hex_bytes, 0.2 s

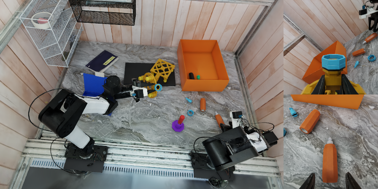R 441 836 333, -13 59 79, 98 -2 18, 46. L 58 676 450, 98 -2 18, 15 67 -73, 22. Camera 894, 1 85 52, 100 -1 0

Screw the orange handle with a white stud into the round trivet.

80480A8017F67F47FC7CF800800800800800800FFF
